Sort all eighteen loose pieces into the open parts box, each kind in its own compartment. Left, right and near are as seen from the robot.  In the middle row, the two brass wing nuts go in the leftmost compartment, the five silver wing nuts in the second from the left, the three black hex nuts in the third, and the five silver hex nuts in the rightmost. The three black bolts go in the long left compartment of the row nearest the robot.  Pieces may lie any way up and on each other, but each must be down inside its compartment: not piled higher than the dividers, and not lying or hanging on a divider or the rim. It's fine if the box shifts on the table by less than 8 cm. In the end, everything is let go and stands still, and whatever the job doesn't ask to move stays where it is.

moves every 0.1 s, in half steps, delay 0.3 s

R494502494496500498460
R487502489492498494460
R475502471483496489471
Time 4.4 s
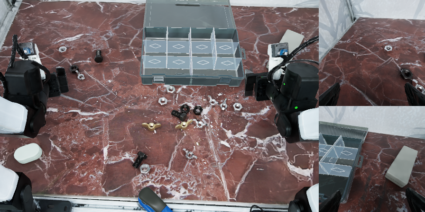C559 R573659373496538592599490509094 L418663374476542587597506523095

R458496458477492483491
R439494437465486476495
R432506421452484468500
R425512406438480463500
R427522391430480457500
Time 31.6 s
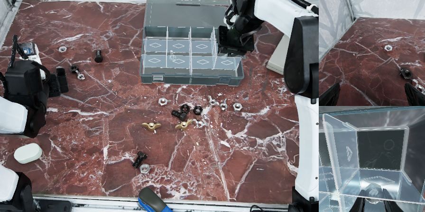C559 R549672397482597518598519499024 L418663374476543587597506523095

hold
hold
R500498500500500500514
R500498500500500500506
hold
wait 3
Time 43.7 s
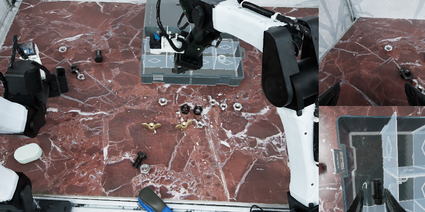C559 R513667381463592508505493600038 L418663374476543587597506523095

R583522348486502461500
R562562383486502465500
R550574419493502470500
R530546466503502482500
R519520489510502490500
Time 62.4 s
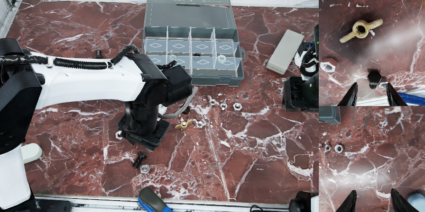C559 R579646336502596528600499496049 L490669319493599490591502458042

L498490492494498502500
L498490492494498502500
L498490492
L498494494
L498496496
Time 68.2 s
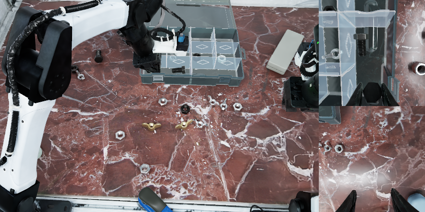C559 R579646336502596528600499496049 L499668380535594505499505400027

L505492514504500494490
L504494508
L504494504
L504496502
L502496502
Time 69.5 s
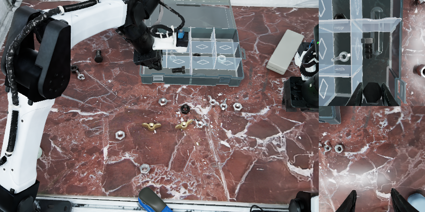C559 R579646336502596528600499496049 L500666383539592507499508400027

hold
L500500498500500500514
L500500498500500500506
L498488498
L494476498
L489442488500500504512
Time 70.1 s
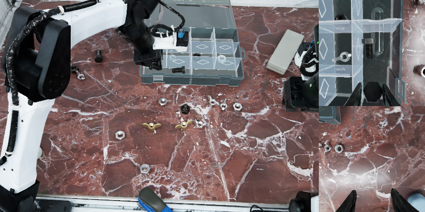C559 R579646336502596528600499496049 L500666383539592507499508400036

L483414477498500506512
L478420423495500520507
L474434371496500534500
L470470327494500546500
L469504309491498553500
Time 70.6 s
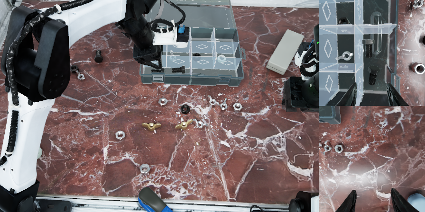C559 R579646336502596528600499496049 L500660382538592506499507400044

L462540334493494552500
L453560358494490550500
L455566398498488542500
L459560432504486532500
L471548471507488518500
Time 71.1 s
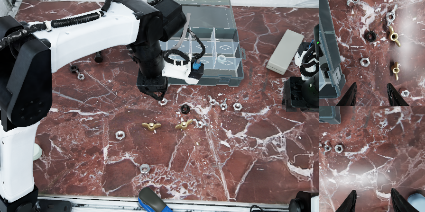C559 R579646336502596528600499496049 L500660346512599498490499400044

L478542491508490510500
L482540503508492506500
L484544503506494506500
L482542501504496508500
L480542499502496510500
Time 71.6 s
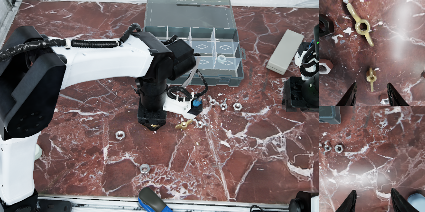C559 R579646336502596528600499496049 L497671338501600498494498400044

L478536497502496510500
L476530493500496510500
L474522493500496510500
L474518493501496512500
L474518491501498512500
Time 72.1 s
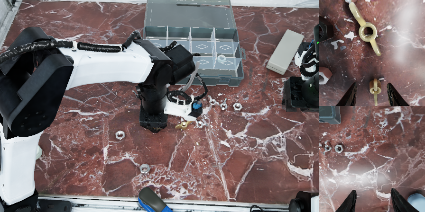C559 R579646336502596528600499496049 L498675339503600500495500400044

L471518489499498512500
L476514491498498510500
L484508497500498506500
L492504496
L494502498
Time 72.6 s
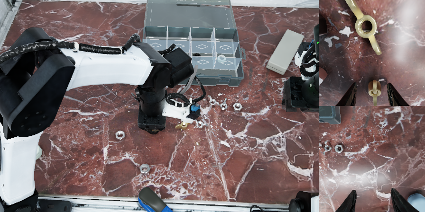C559 R579646336502596528600499496049 L496677338500600500495500400044

hold
hold
hold
L500498498498500500464
L500498498498500500464
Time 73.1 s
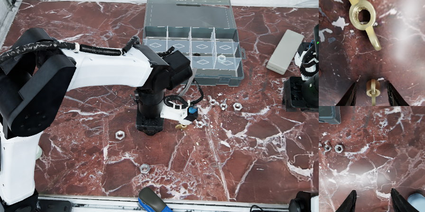C559 R579646336502596528600499496049 L495678338498600500496500400044

L500486498498500500482
L502472498500500500491
L505444524504500496491
L511414552508500490491
L517396603517500479490
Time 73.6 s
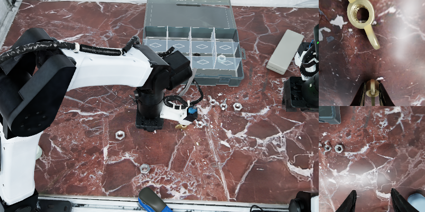C559 R579646336502596528600499496049 L494678337497600499496499400019

L513392640521502473490
L508406660523504471490
L510422664523506471490
L516450663521510473490
L520462663521512471490
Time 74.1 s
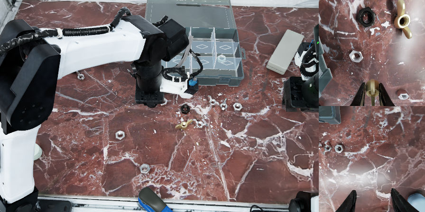C559 R579646336502596528600499496049 L495661357507599509501509400019

L521474653521512471490
L521478645523510471490
L524494613521510475490
L526506589519510477490
L527516555515510481490
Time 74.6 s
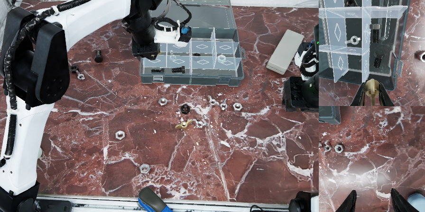C559 R579646336502596528600499496049 L495658389521596520503520402019

L526516539513510483490
L524516531513508485490
L519526525511506487490
L515526523510504490490
L515518523510504490490
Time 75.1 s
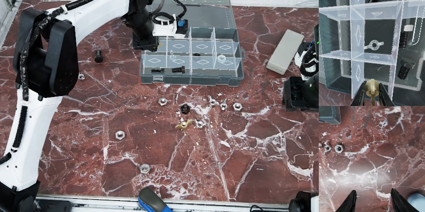C559 R579646336502596528600499496049 L497664397527594523502524403019

L515506525512504489490
L513502521510504490490
L511498519508504492490
L511496515506504492490
L511494515506504492490
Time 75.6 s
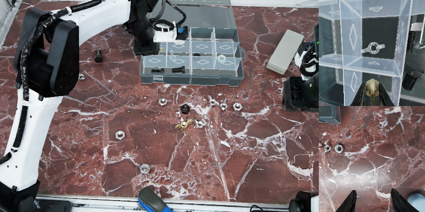C559 R579646336502596528600499496049 L497669398528593525502525403019

L511494515506504492490
L509494516506504492490
L509494514506502494490
L505494512504502496490
L504496508
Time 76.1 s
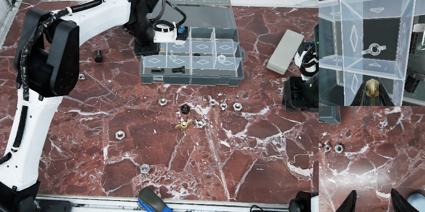C559 R579646336502596528600499496049 L498669398529592525501526403019

L504496504
L502494504
L502490504
L502490504
L502490504
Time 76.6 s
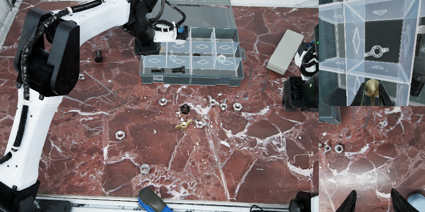C559 R580646336502596528600499496049 L498670399531592525500526404019

L502492504
L500492502
hold
hold
hold
L500498500500498500514
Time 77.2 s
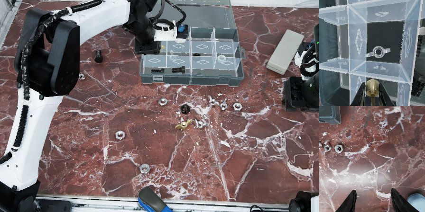C559 R579646336502596528600499496049 L498669400531591526501527404019

L500498500500498500506
L498484498
L496472496
L490434490
L483402485
L451398474484464497522
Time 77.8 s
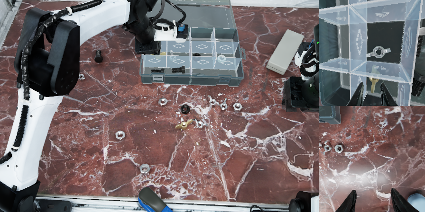C559 R580646336502596528600499496049 L499668400531591526501528404025

L418408464468430492522
L390442451453398490512
L379472448447380491500
L379502442446372493500
L383520436444368497500
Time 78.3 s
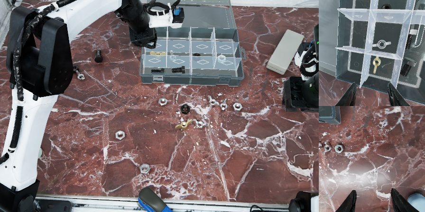C559 R579646336502596528600499496049 L490655398528593525524518405046

L383526438448364501500
L381524442454362502500
L379522442460360508500
L379522444462360510500
L387526445469366514500
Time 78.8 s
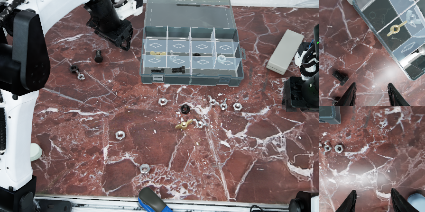C559 R579646336502596528600499496049 L468658391517598512586491450046

L391532445471370515500
L407536448475388517500
L420534454481402517500
L444536463487434515500
L465540472493458512500
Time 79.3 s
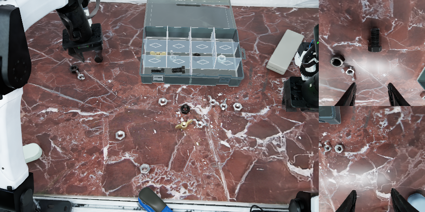C559 R579646336502596528600499496049 L449665384507600502595493529046

L479540479496478510500
L485544483496488510500
L487540483496492508500
L487538481494494508500
L487534477492496508500
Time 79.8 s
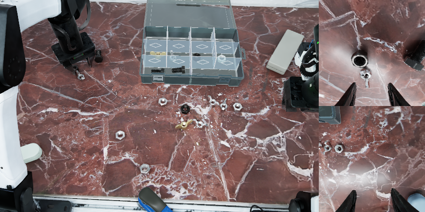C559 R579646336502596528600499496049 L443672382503600500584497554046

L487530475490496508500
L487526473488496509500
L484526469488498509500
L484526467487498511500
L484526467487498511500
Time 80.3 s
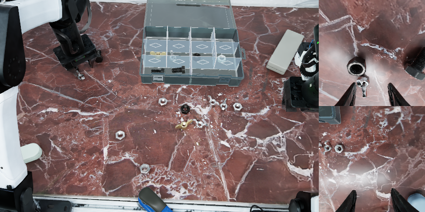C559 R580646336502596528600499496049 L444674384504600503583495555046

L487520473488498509500
L491514478490498506500
L495510484492500504500
L500506490
L502502494
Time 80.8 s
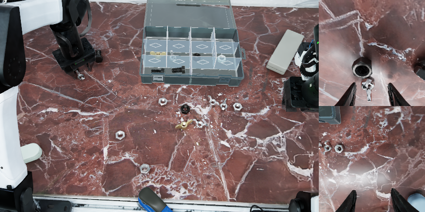C559 R579646336502596528600499496049 L442677381500600500583500556046

hold
hold
hold
hold
L500500502500500498463
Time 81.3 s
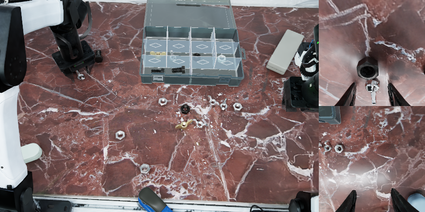C559 R579646336502596528600499496049 L441677380499600498583502556046

L500500502500500498463
L502486502500500498481
L504474500500500498490
L528448507504508496490
L553422517512516491490
L602402535523532487490
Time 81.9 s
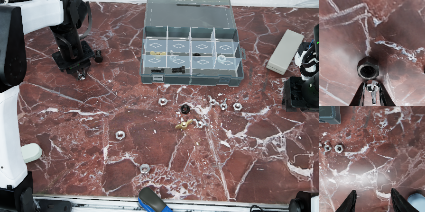C559 R579646336502596528600499496049 L441677379499600497583503556021

L640396541529546481490
L664398546535554478490
L671402550539558476490
L671418550541558478490
L671432554543558480490
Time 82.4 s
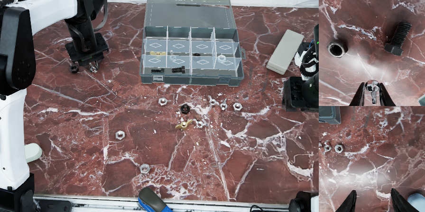C559 R579646336502596528600499496049 L459667383503600504592495539021

L675450558545560484490
L679462561547560486490
L669468562549556488490
L661468564549552488490
L627478560546542490490
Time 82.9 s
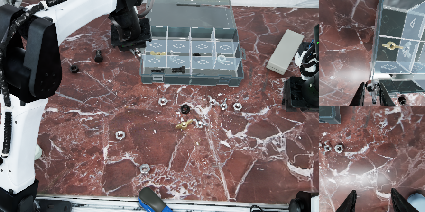C559 R579646336502596528600499496049 L492658389517596521598483500021

L603488559542534490490
L562498547532522492490
L540500544528512491490
L526512535520506491490
L519520529518504491490
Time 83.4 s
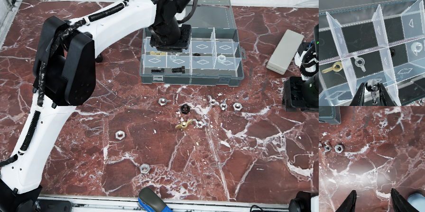C559 R580646336502596528600499496049 L515662393527591531594482472021

L517518523514504493490
L517510523514504493490
L515504517510506494490
L513504515508506496490
L511500512506506496490
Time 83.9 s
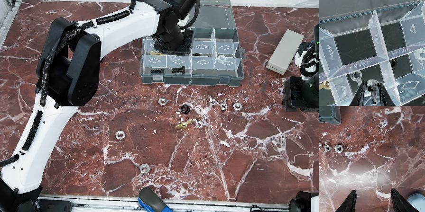C559 R580646336502596528600499496049 L517668396528589536594482470021

L512500509506506496490
L512500509506506496490
L512500509506506496490
L510500510506504496490
L508498506
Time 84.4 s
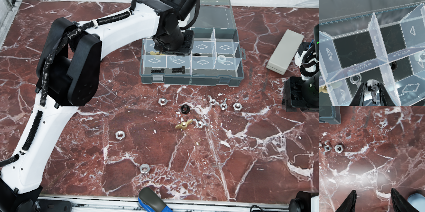C559 R580646336502596528600499496049 L517668397529588537594482469021

L506496504
L504494502
L502494502
L502494502
L502494502
